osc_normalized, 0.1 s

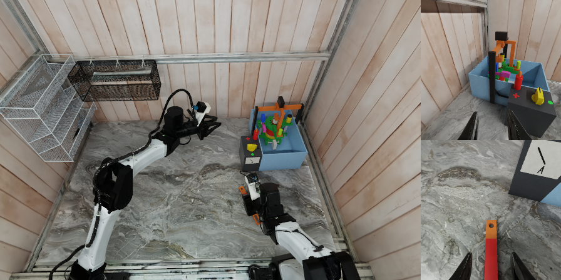R 285 -233 63, 73 26 -64, 33 -94 -1, 45. L 536 -115 222, 37 -92 -12, -93 -38 -1, 32. Camera -115 -96 903, 63 1 -78, -2 -100 -3

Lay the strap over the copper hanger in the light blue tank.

[0.001, 0.000, -0.034, 0.000, 0.000, 0.000, 0.03, 0.000, 0.000, 0.000, 0.000, 0.000, 0.000, 0.31]
